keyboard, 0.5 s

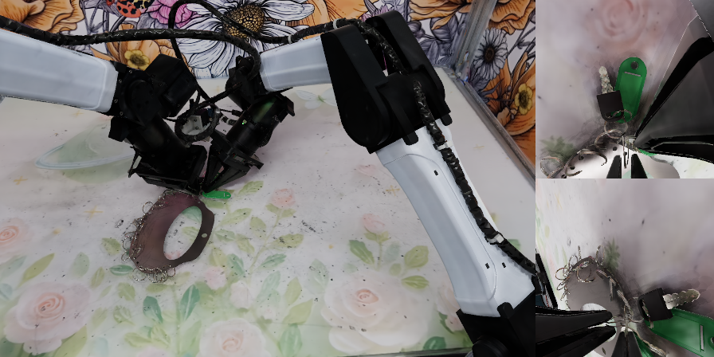R -114 489 476, -63 65 -43, 48 76 44, 1. L -141 482 462, 23 96 18, 93 -15 -35, 8. Camera 512, -1 71 71, 100 2 0

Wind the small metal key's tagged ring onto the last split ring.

R> x1 L> s1 i2 l1 x8
